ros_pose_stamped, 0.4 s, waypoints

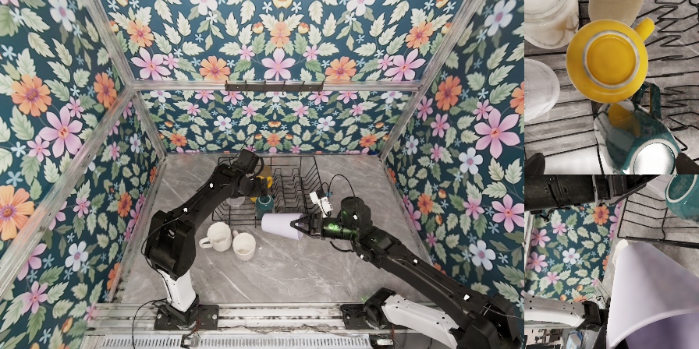R 217 -41 240, 27 91 -31, 24 -38 -89, 5. L 393 95 166, 40 -24 -88, -9 -97 23, 94. Camera -122 65 899, 63 -1 -77, 0 -100 0
right_pose: {position: {x: 0.2169, y: -0.0415, z: 0.2400}, orientation: {x: -0.810, y: -0.024, z: -0.185, w: 0.556}}
right_gripper: {position: 0.0050}
left_pose: {position: {x: 0.3934, y: 0.0950, z: 0.1659}, orientation: {x: 0.970, y: -0.020, z: 0.208, w: 0.122}}
left_gripper: {position: 0.0937}

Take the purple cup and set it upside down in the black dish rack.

right_pose: {position: {x: 0.2247, y: -0.0335, z: 0.3247}, orientation: {x: -0.688, y: -0.057, z: -0.117, w: 0.714}}
right_gripper: {position: 0.0000}
left_pose: {position: {x: 0.3625, y: 0.1238, z: 0.2225}, orientation: {x: 0.872, y: 0.142, z: 0.270, w: 0.384}}
left_gripper: {position: 0.0945}
